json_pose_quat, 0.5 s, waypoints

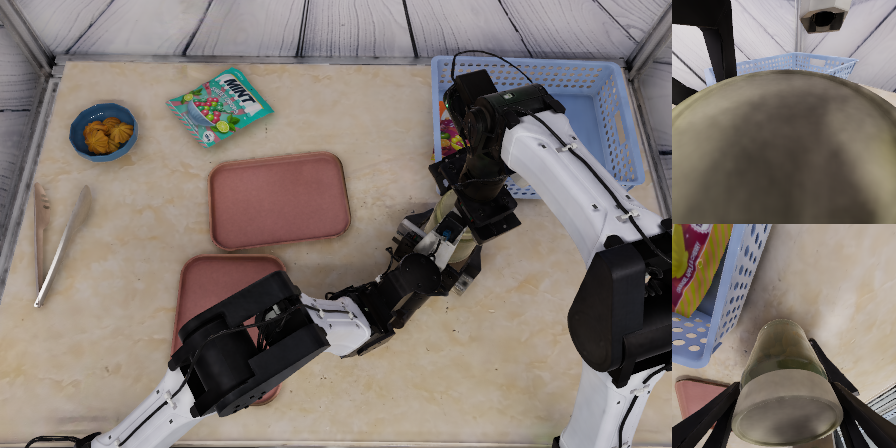R 372 -187 109, -2 1 -100, -90 -44 1, 85. L 368 -181 49, 77 -60 -23, -62 -78 -5, 84. Camera 6 12 856, 42 -1 -91, 0 -100 1
{"right": {"position": [0.372, -0.187, 0.109], "rotation": [0.001, 0.849, -0.528, -0.011], "gripper": 0.085}, "left": {"position": [0.368, -0.181, 0.049], "rotation": [0.187, 0.736, -0.274, 0.591], "gripper": 0.084}}

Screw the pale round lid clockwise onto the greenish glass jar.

{"right": {"position": [0.369, -0.190, 0.147], "rotation": [0.004, 0.858, -0.513, 0.001], "gripper": 0.086}, "left": {"position": [0.362, -0.187, 0.049], "rotation": [0.216, 0.733, -0.280, 0.580], "gripper": 0.086}}
